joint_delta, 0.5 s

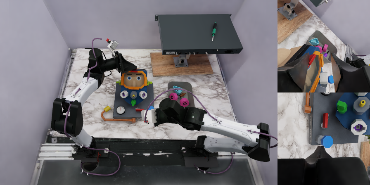R joints 65 60 49 -29 1 -40, 150 -39 177, 32 68 -66, 87 5 48, 0. L joints -13 92 66 24 56 -36, 384 68 286, 37 -93 -4, -72 -32 61, 44. Camera -164 42 956, 49 -1 -87, -1 -100 1

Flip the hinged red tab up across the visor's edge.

L501510506507512504499
